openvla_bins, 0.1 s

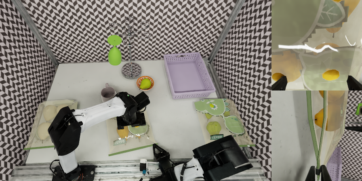R 100 290 796, -34 -56 76, -8 -79 -61, 8. L -19 183 814, 7 56 83, 99 -16 3, 92. Camera 861, -2 -55 -83

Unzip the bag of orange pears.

127 128 127 127 127 129 82 128 128 128 128 128 128 249
